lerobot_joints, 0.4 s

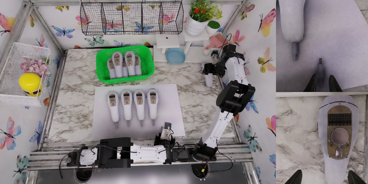R joints -20 133 120 -63 -6 -15, 485 -459 84, 27 3 -96, -7 -100 -5, 69. L joints -90 125 86 -41 -46 -76, 115 -124 39, 72 -12 -68, -18 -98 -2, 21. Camera -39 40 894, 44 -3 -90, -3 -100 2
{"right_j1.pos": -19.6, "right_j2.pos": 132.9, "right_j3.pos": 120.5, "right_j4.pos": -63.4, "right_j5.pos": -6.2, "right_j6.pos": -15.1, "right_grip.pos": 72, "left_j1.pos": -90.3, "left_j2.pos": 125.0, "left_j3.pos": 85.7, "left_j4.pos": -41.5, "left_j5.pos": -45.8, "left_j6.pos": -76.5, "left_grip.pos": 22}

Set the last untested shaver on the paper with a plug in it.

{"right_j1.pos": -21.0, "right_j2.pos": 134.5, "right_j3.pos": 125.1, "right_j4.pos": -64.0, "right_j5.pos": -4.4, "right_j6.pos": -16.4, "right_grip.pos": 74, "left_j1.pos": -90.3, "left_j2.pos": 125.0, "left_j3.pos": 85.7, "left_j4.pos": -41.5, "left_j5.pos": -45.8, "left_j6.pos": -76.5, "left_grip.pos": 22}
